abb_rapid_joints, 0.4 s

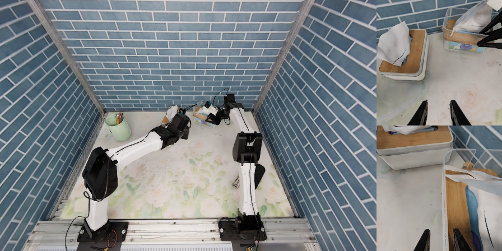R joints 0 146 138 -53 -38 -54, 586 -202 98, 36 62 -70, 88 -46 4, 29. L joints -43 118 99 -24 -22 -19, 452 -37 165, 75 -19 -63, -26 -97 -1, 30. Camera -56 -59 797, 64 -1 -77, -1 -100 1
T_ROB_R: MoveAbsJ [-0.1,146.3,137.5,-53.5,-38.3,-54.1], vmax, fine, tool0;
T_ROB_R: g_MoveTo 28.7;
T_ROB_L: MoveAbsJ [-43.2,118.0,98.8,-23.6,-21.7,-19.1], vmax, fine, tool0;
T_ROB_L: g_MoveTo 29.9;

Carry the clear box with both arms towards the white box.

T_ROB_R: MoveAbsJ [-1.1,145.5,144.2,-64.4,-38.9,-55.0], vmax, fine, tool0;
T_ROB_R: g_MoveTo 29.8;
T_ROB_L: MoveAbsJ [-43.0,117.9,99.0,-24.1,-21.4,-18.9], vmax, fine, tool0;
T_ROB_L: g_MoveTo 30.3;
